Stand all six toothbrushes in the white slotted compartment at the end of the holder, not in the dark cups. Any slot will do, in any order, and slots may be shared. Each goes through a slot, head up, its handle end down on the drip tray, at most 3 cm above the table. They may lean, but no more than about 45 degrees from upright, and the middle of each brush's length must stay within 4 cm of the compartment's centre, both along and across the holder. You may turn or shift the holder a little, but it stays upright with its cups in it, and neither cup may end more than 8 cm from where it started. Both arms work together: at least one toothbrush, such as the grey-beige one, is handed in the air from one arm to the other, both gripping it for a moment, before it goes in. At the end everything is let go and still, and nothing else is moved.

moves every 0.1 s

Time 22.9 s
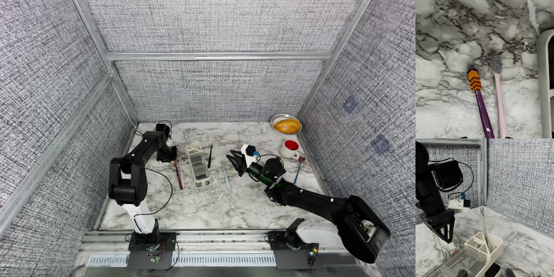C550 R522648356421496561561500580026 L451691376515597518598483510026

L498525485472487508500
L498524485473487508500
L498523485474488509500
L499520485478490508500
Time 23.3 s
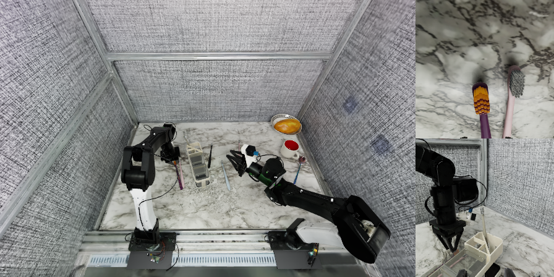C550 R522648356421496561561500580026 L452702378509600496596492525026

L499518484481492507500
L498509483486495506500
L498507483490497505500
L498506483492498504500
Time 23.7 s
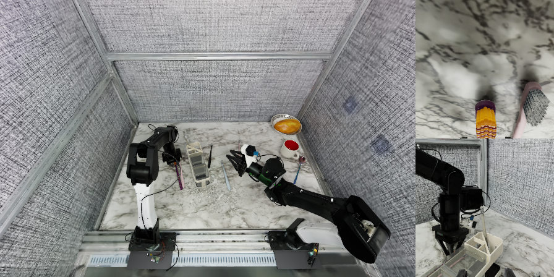C550 R522648356421496561561500580026 L452707377507599488595497530026

L498508483492499504500
L498511483492500504500
L498512483492500504500
L498511483493500504500
